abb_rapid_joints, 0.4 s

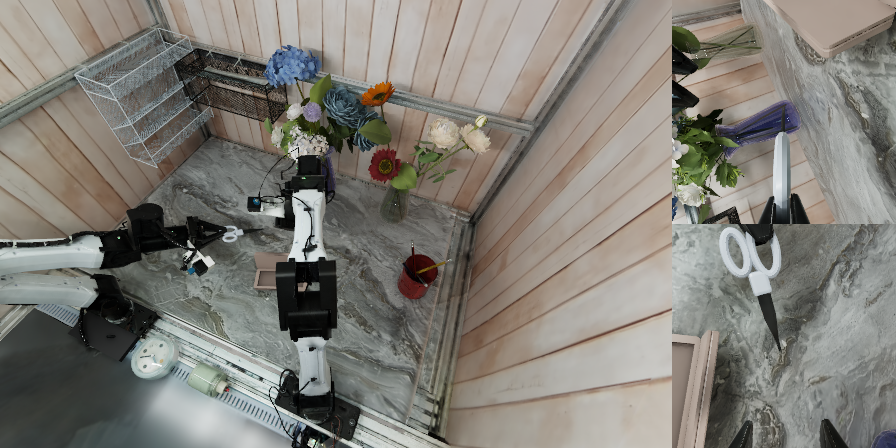R joints 26 110 100 -60 -35 -89, 354 -32 193, 1 65 -76, 86 38 34, 37. L joints -29 60 20 18 11 107, 278 113 151, 70 -62 -37, -12 41 -91, 7. Camera -42 -363 860, 54 21 -82, 38 -93 1
T_ROB_R: MoveAbsJ [25.6,109.9,100.4,-59.5,-35.0,-88.8], vmax, fine, tool0;
T_ROB_R: g_MoveTo 36.6;
T_ROB_L: MoveAbsJ [-29.0,60.3,20.2,18.1,11.1,107.5], vmax, fine, tool0;
T_ROB_L: g_MoveTo 7.3;

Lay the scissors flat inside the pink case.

T_ROB_R: MoveAbsJ [27.5,115.6,108.2,-69.7,-35.3,-95.2], vmax, fine, tool0;
T_ROB_R: g_MoveTo 36.4;
T_ROB_L: MoveAbsJ [-33.5,65.7,24.0,22.9,10.5,108.5], vmax, fine, tool0;
T_ROB_L: g_MoveTo 0.0;
